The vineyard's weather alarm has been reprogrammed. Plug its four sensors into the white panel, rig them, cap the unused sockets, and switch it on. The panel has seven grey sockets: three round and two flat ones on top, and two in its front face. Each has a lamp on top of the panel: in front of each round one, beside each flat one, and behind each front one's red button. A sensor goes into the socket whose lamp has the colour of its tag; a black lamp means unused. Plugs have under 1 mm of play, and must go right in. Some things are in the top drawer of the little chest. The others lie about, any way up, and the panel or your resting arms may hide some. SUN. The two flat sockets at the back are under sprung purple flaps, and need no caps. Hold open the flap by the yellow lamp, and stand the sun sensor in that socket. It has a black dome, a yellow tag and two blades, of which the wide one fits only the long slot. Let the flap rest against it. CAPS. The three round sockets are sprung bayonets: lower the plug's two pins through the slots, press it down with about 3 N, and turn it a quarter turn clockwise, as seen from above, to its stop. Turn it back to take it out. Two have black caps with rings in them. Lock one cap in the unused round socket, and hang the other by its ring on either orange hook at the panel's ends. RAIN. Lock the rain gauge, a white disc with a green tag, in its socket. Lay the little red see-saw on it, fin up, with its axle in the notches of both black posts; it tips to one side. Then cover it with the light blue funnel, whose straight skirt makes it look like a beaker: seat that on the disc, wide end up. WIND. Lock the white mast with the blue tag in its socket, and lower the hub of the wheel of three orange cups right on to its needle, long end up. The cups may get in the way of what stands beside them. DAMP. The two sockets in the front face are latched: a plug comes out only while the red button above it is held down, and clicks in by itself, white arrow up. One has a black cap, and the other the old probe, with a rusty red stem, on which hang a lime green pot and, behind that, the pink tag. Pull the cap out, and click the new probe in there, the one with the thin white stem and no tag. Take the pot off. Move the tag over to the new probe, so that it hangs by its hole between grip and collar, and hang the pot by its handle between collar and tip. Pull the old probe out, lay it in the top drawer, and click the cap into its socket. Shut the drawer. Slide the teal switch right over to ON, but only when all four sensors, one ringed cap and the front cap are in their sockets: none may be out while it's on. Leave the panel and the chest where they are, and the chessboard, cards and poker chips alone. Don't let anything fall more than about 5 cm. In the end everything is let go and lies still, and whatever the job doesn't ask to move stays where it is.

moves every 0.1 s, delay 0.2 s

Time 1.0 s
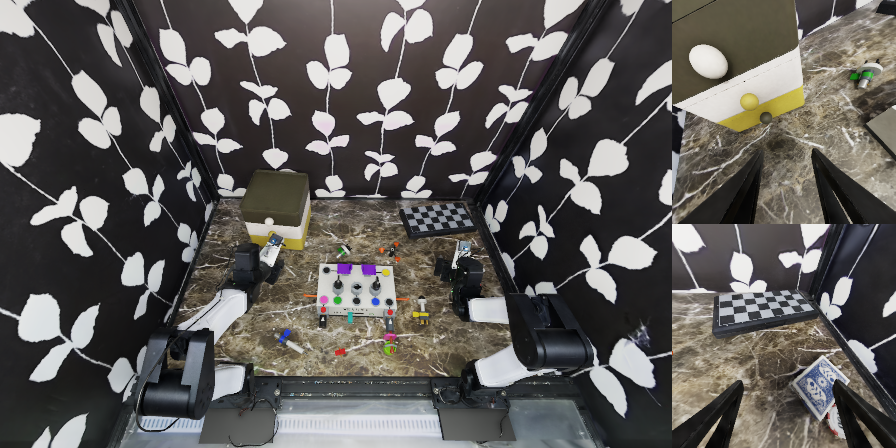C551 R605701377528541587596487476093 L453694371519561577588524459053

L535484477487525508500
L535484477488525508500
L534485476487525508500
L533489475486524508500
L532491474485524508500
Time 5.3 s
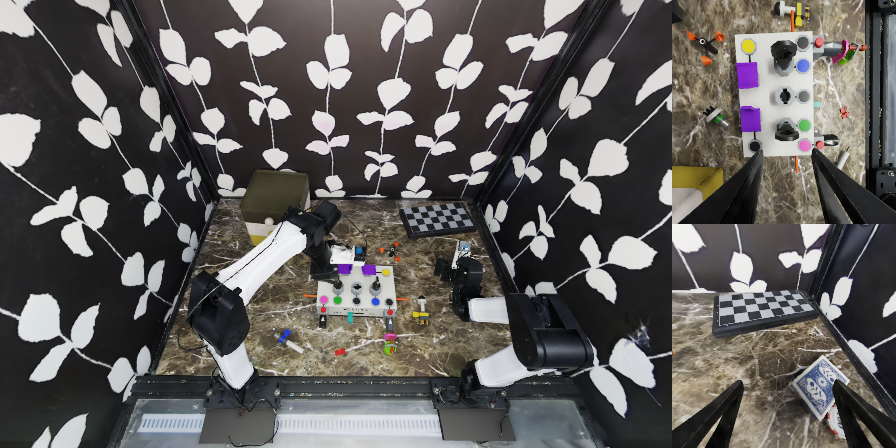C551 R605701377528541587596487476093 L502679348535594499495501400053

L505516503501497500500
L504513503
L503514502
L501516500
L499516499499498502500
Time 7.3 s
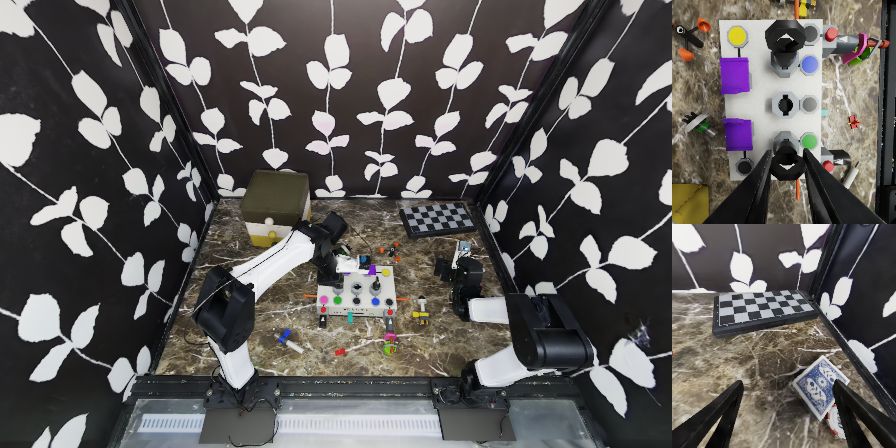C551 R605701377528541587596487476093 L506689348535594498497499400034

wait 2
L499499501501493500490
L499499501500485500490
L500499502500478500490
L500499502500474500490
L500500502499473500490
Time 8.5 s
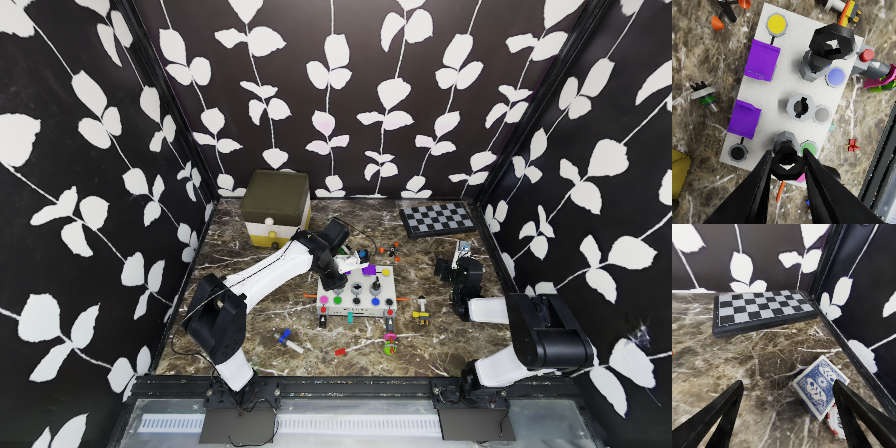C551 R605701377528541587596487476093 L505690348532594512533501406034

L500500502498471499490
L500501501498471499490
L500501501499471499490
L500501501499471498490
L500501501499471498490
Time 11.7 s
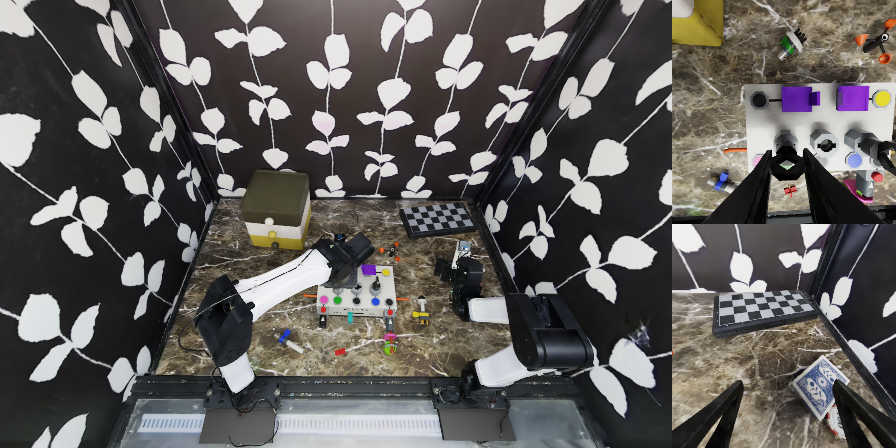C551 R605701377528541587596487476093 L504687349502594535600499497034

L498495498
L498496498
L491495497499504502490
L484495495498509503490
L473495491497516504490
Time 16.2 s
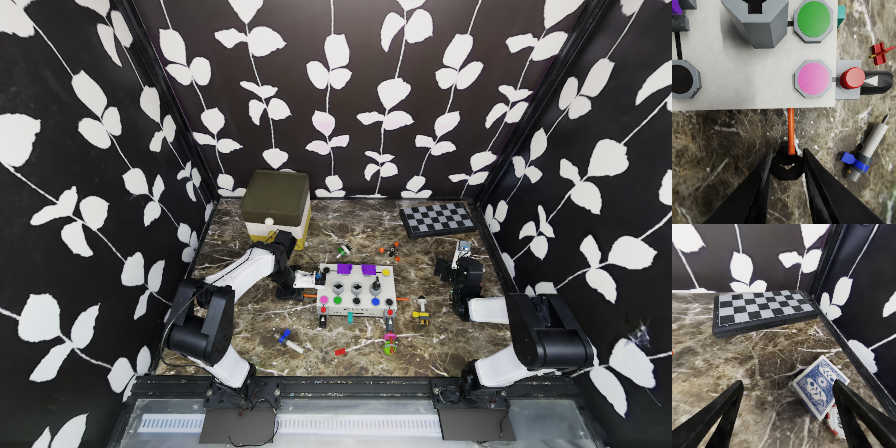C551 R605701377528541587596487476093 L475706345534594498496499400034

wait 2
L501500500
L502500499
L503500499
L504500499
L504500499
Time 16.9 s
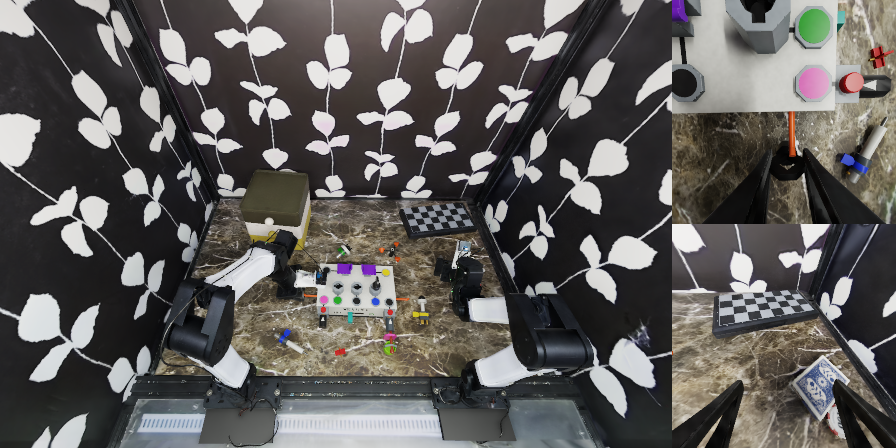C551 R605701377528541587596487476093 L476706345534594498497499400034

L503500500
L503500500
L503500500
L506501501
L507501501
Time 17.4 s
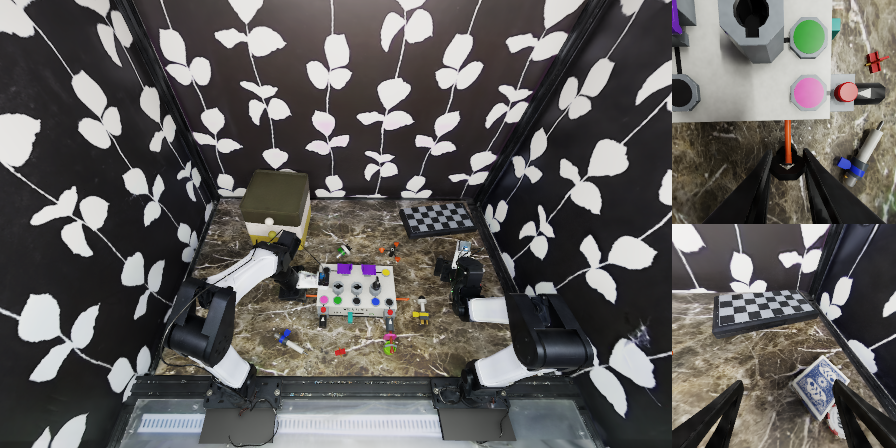C551 R605701377528541587596487476093 L478706344534594497496498400034

L504501502
L504503503
L505504504
L504503504
L504504503
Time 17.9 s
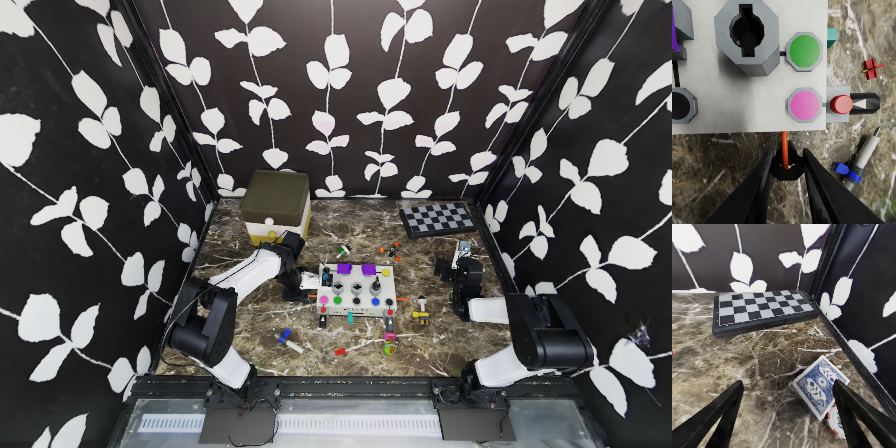C551 R605701377528541587596487476093 L481706343534594497496498400034

L504504503
L503504503
L501504503
L498504503
L498503502
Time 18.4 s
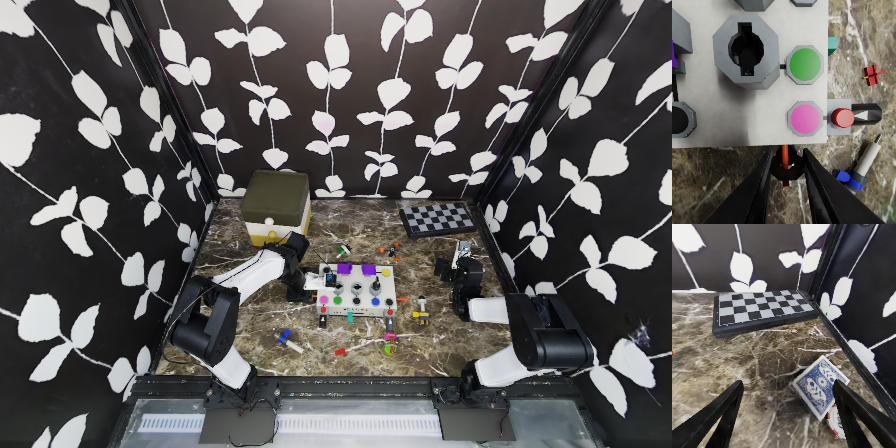C551 R605701377528541587596487476093 L483706343535594497496498400034

L498503502
L498503502
L497503502
L497503501
L498503500
L498502499
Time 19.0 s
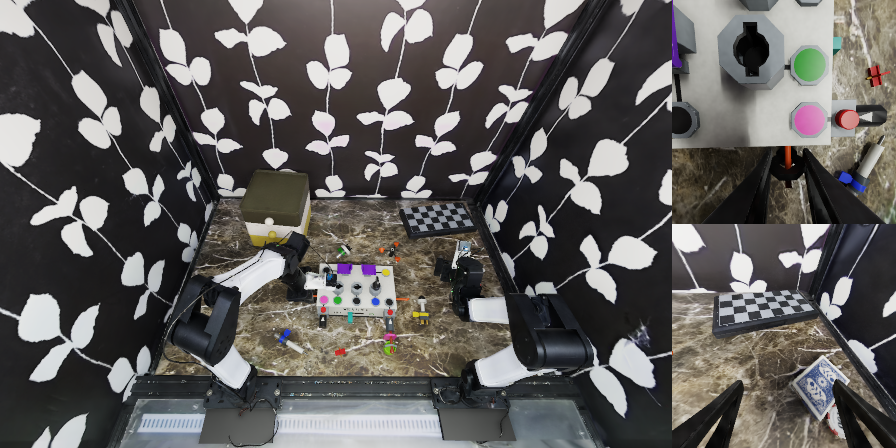C551 R605701377528541587596487476093 L483707344535594498497499400034

L499502498
L499502498
L499502498
L499501498
hold
hold
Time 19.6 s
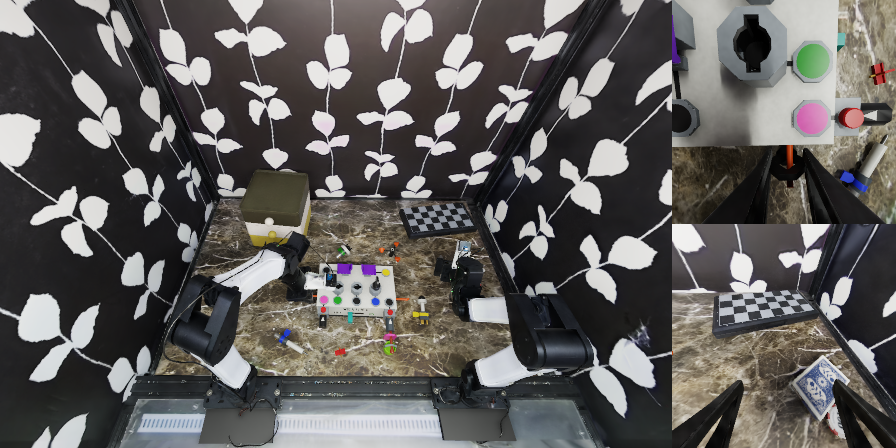C551 R605701377528541587596487476093 L483707344534594498497499400034

hold
R490499502497501503471 L500500499500501500518
R480498504494502506471 L500500499500501500518
R467495507491504511484 L497495497499501501513
R463491509489507514500 L493490495498500501500
R472495505489508512500 L493489495
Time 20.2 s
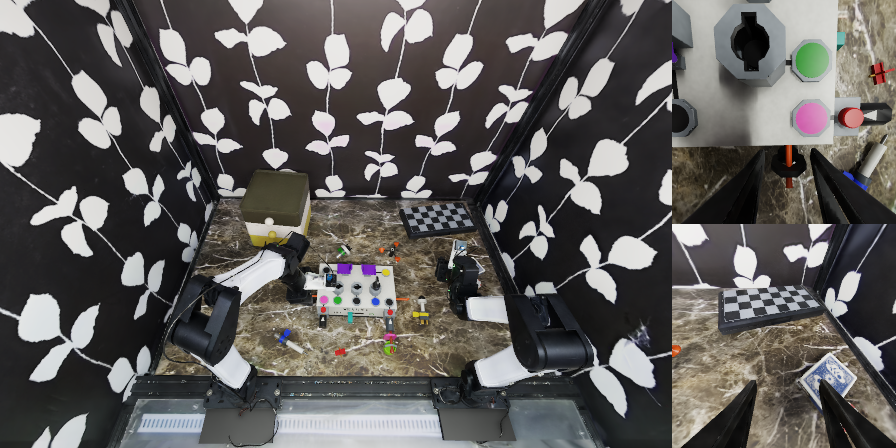C551 R600702377525545586597489477064 L483707344534594498497499400050

R473502500485509512500 L493479500
R472506496483510513500 L492468507504500499500
R474505497485509511500 L493466510505500498500
R472506498484509512500 L490461508505500497500
R471511496481510512500 L486460503503500496500
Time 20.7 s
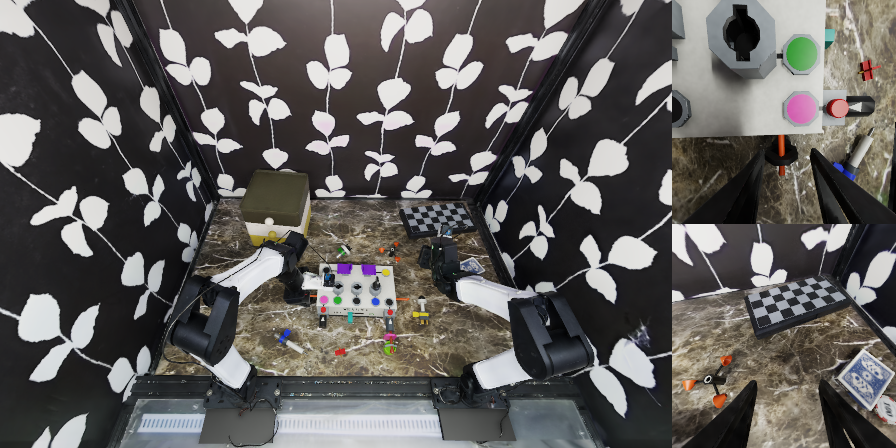C551 R584696383520557580597502474064 L481704343532595495497496400050

R475510496483508510500 L487464501502500496500
R473507496484508510500 L484460499502499493500
R474508495483508510500 L481457497502499490500
R470507497483507511500 L479455497502498488500
R467506497483506512500 L479452497502499487500
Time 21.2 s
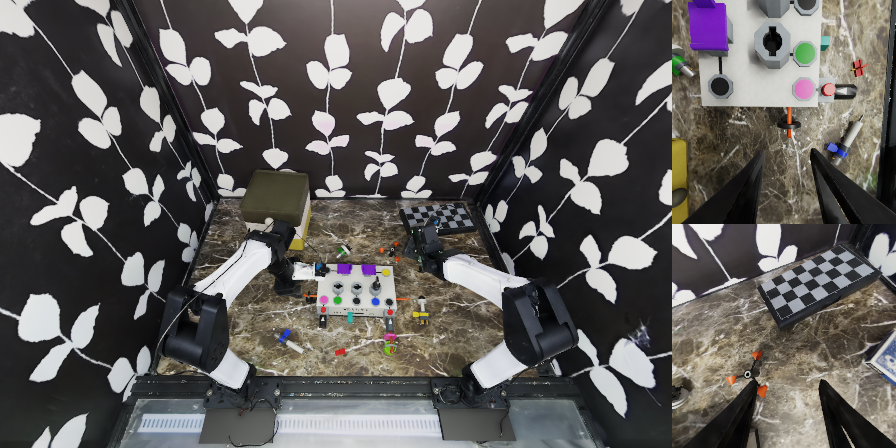C551 R572695385516571569594512467064 L474694345534594498500498400050

R467506495482507512500 L481452495502500486500
R468507494483506511500 L483454494501500487500
R465506495482506512500 L491466492501502489500
R462506494480507513500 L500476491501503492500
R468505494483506511500 L505485491501503494500
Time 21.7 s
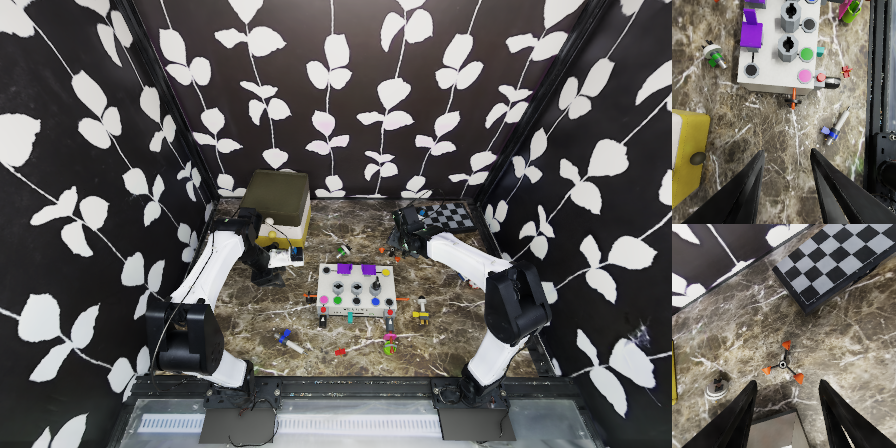C551 R557693388507582557589521459064 L463681347545589502507499400050

R466507492482506511500 L505486495502502495500
R466510490480506511500 L504487497503501496500
R469510493482505510500 L504487498503501496500
R467515492482505511500 L503488499503501497500
R466518490481505511500 L502491500502500498500
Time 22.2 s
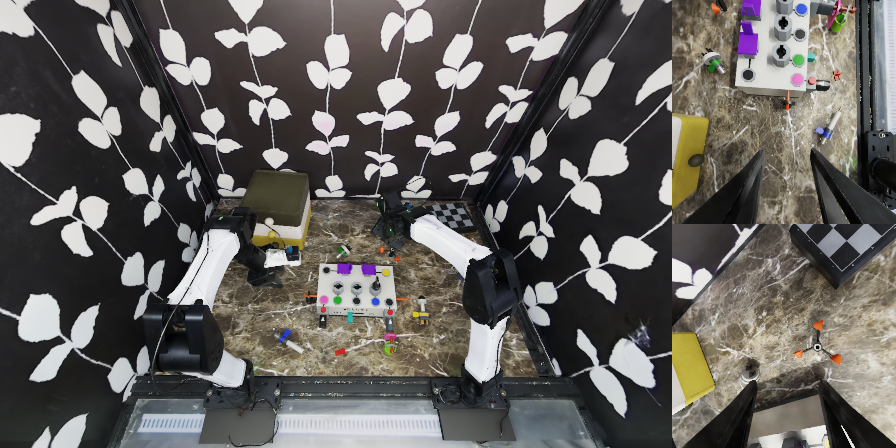C551 R542692392495590544582529451064 L463678345548588500505497400050

R469517492483505510500 L501496500
R466521493482505510500
R468524492482505510500
R468524494483505510500
R478521490486503506500
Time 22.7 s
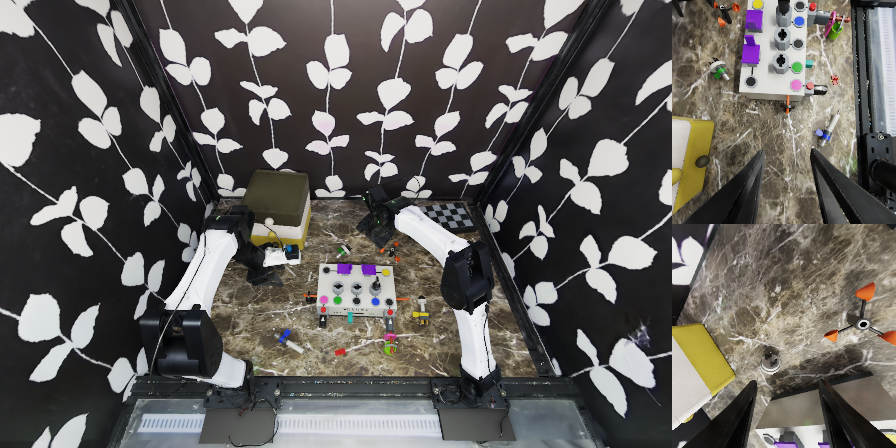C551 R529696393483594531575533442064 L464675345550586502504500400050

R482518489487503505500
R484515491489503504500
R484514494490502504500
R486516493490502503500
R488516491490502502500
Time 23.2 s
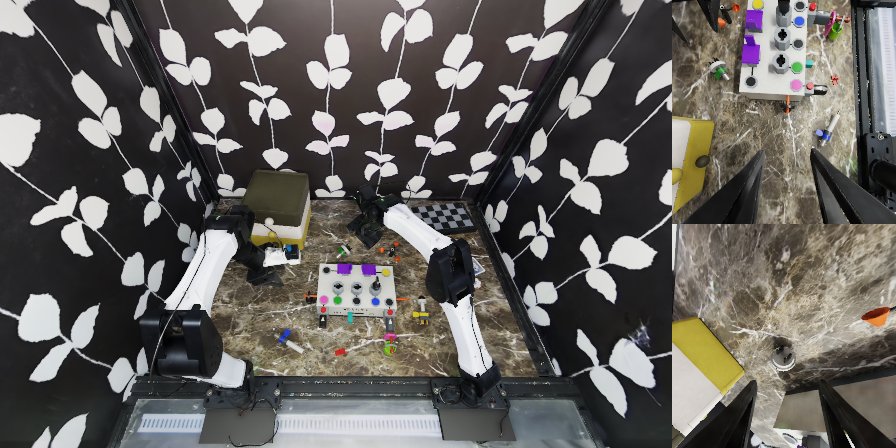C551 R520700394474594522569534436064 L464675345550586502504500400050

R490515491491501502500
R491513491492501501500
R492512492492501501500
R492513493492501501500
R494513492492501500500
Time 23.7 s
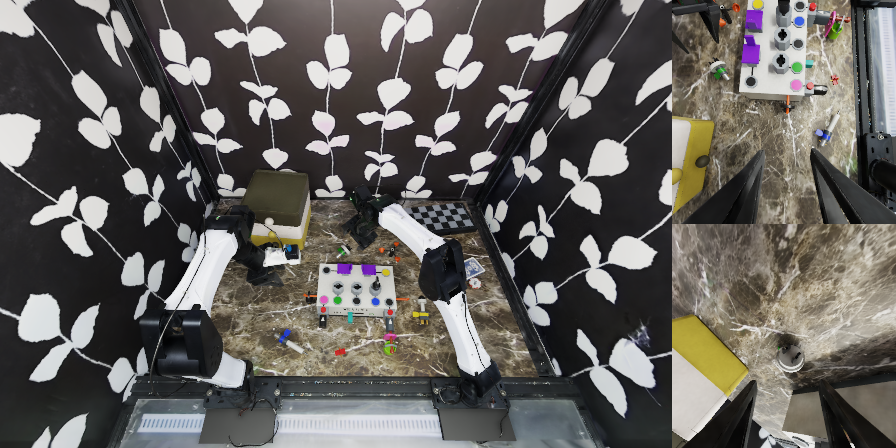C551 R515703395470594518566534433064 L464675345550586502504500400050

R497512491493500499500
R499511490494500499500
R500509490494500498500
R500509491495500498500
R500509491495500498500
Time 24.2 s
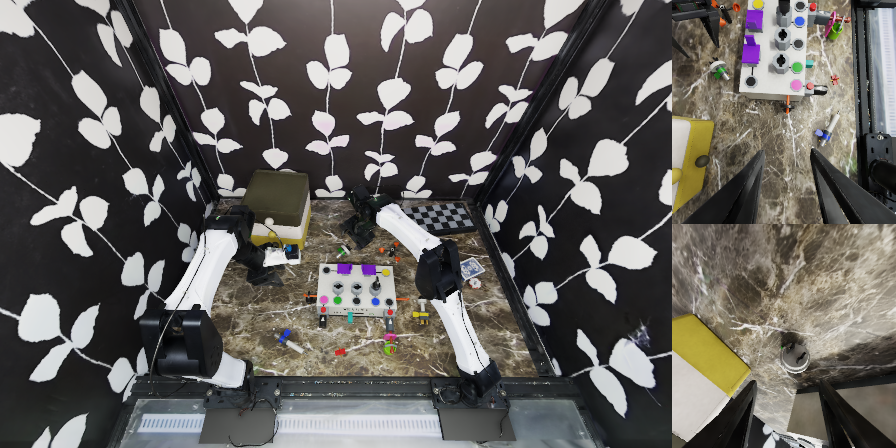C551 R514704395468594516565533431064 L464675345550586502504499400050

R500508492496500498500
R500507494497500499500
R501504497
hold
hold
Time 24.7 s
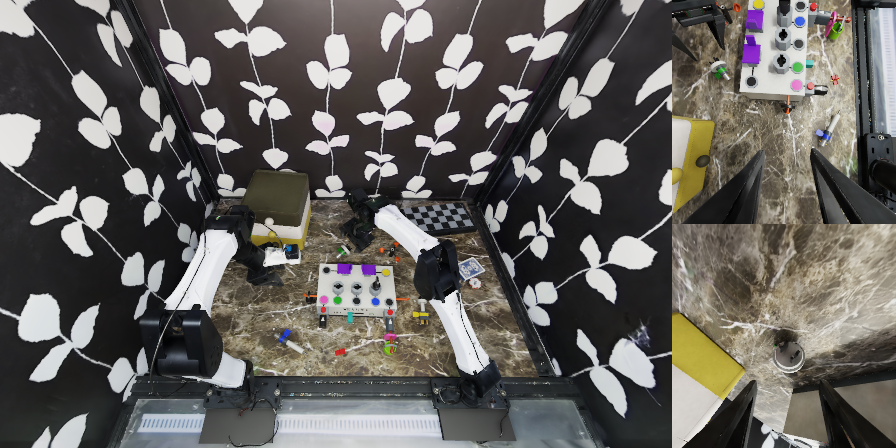C551 R513706393470594512565530430064 L464675345550586502505500400050

hold
hold
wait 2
R500498502
R500497502
R500497502
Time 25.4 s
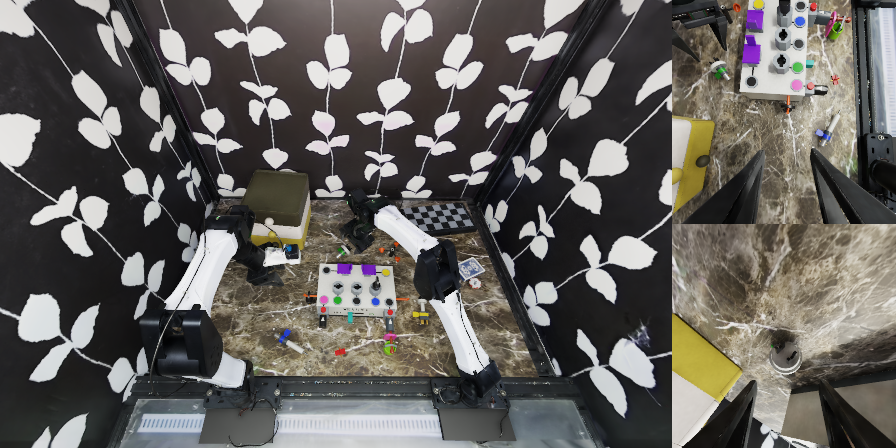C551 R514707392470595511565529430064 L464675345550586502505500400050

R497505506502500500500
R495512509503501499500
R495514510503501499500
R495519508
R495518506
R495516505502500498500
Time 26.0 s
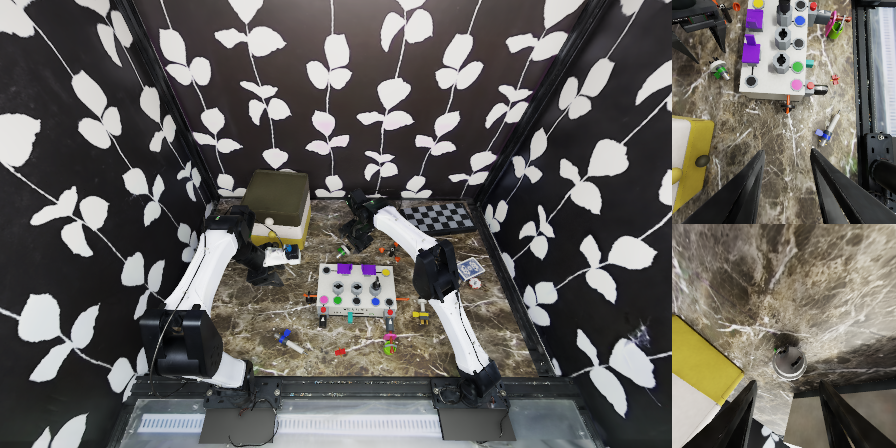C551 R513709394469594512565530430064 L464676345550587502505500400050

R496516503501500497500
R496517502501500497500
R497517501500500497500
R497514501
R498513501
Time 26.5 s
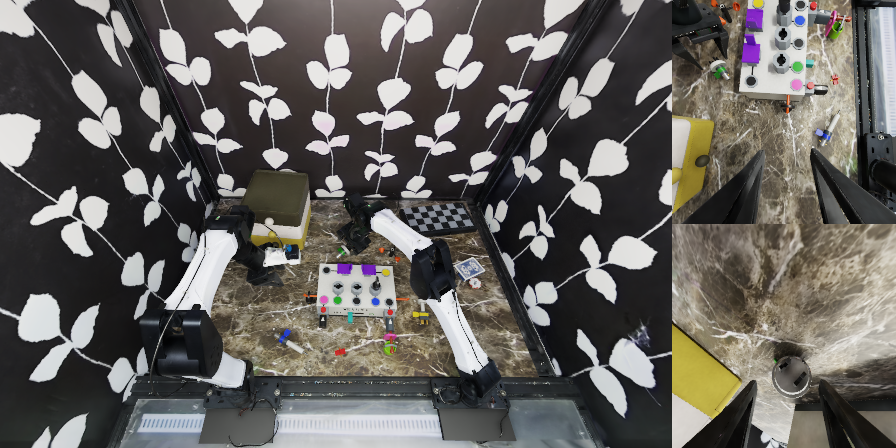C551 R511713395470594513565531430064 L464676345550587502505499400050

R498511500
R499510499
R500510499499500497500
R500509499499500497500
R500508499
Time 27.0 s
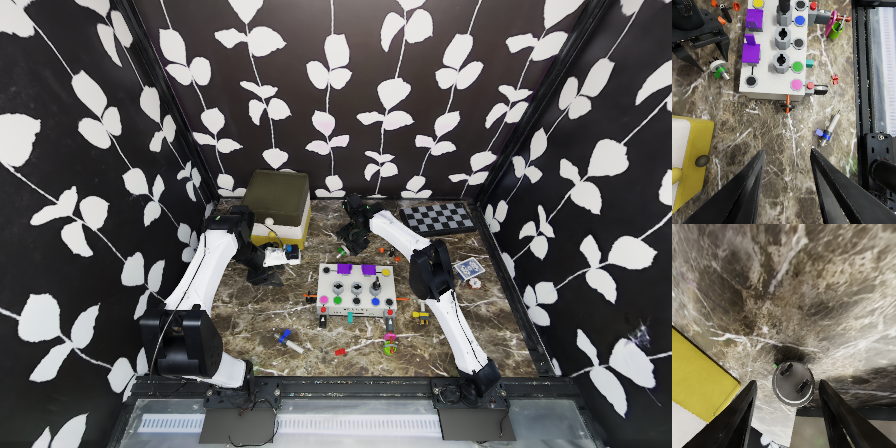C551 R511715396470594514565531430064 L464676345550587502505499400050

R500505499
R499501500501500498472
R499499501501500499472
R500499501501500500485
R500499501500500500491
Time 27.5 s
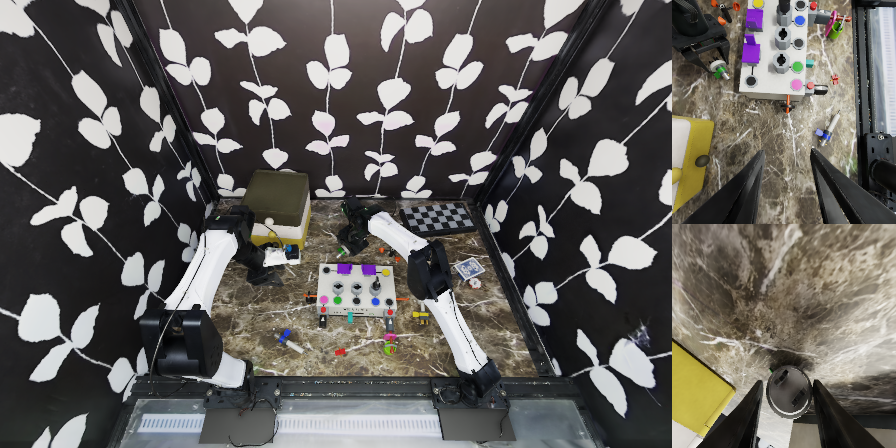C551 R511717395472595513566529430048 L464676345550587502505499400050

R500499501500500500491
R500499501500500500492
hold
hold
hold
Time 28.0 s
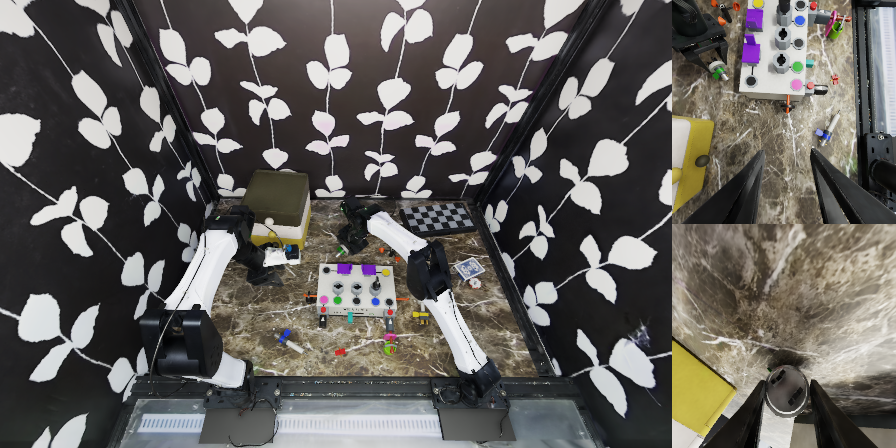C551 R510717396472595513566529430045 L464676345550587502505499400050

hold
R501492500
R500484500
R500468495504497499490
R500456490507493498490
R500444481512488496490
R497424477517483497490
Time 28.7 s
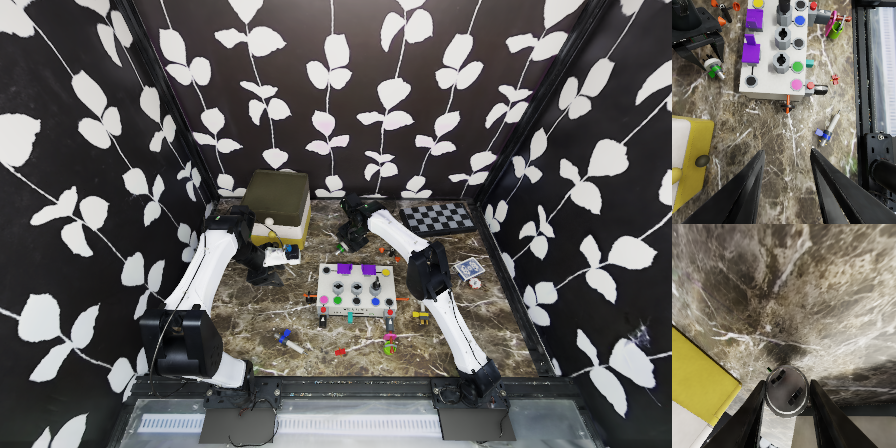C551 R510714396473595514566529431045 L464676345550587502505499400050

R496431484516486499490
R495430488519485500490
R499439485519485497490
R501446480520483495490
R498442479522481496490
